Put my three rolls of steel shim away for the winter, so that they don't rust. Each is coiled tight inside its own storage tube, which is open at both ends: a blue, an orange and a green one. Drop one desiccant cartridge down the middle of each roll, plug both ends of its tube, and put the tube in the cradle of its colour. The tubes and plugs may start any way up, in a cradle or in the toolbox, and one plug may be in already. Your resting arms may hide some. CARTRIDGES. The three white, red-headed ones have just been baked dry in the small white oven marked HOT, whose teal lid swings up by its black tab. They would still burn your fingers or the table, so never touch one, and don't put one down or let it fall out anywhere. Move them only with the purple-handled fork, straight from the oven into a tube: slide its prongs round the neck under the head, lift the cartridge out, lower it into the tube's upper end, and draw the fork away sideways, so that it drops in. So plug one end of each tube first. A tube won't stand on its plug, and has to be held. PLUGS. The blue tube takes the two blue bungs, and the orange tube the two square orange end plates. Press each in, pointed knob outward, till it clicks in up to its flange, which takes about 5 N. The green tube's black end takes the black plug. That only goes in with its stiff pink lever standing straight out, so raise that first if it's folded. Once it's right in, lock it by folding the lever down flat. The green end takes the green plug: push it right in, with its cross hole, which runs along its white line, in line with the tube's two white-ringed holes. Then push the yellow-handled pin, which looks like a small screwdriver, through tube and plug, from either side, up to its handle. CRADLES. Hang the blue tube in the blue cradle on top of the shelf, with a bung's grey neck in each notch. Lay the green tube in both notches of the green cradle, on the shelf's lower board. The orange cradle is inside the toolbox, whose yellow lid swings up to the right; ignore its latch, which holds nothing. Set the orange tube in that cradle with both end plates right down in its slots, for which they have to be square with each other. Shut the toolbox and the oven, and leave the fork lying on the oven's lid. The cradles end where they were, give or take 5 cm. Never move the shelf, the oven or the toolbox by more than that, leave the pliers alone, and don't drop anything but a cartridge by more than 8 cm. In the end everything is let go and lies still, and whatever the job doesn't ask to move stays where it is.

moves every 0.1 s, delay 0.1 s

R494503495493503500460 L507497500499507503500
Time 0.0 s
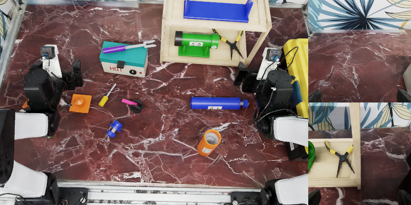C567 R582683359509535593600502490093 L431683364503531595600501497094

R487506490485506500460 L515493499498515505500
R484505483480509498460 L521490499498521507500
R487503479477512496460 L524484501499525509500
R495507471475514493460 L527483503499527509500
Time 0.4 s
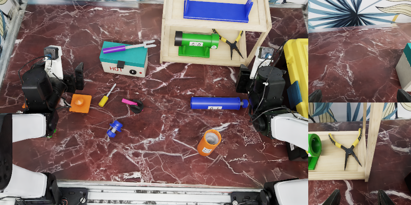C567 R576683357510545589599501488035 L435684363513534593599504485094

R499512464472515489475 L528485502497528509500
R504510460472514485493 L528488500496528509500
R506505459473513483500 L528490498495529508500
R510499460476512480500 L527491497494529508500
